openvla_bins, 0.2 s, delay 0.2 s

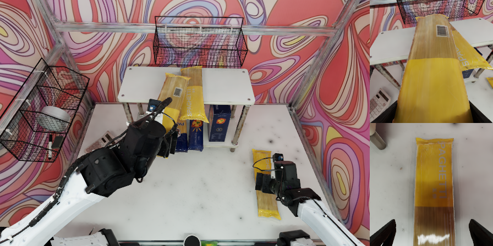R 340 231 866, 6 3 100, 99 11 -6, 93. L -70 15 626, 18 -43 89, 97 22 -9, 76. Camera 891, 1 -63 -78

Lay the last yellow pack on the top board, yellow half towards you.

128 127 129 128 129 128 254 128 128 128 129 126 127 155
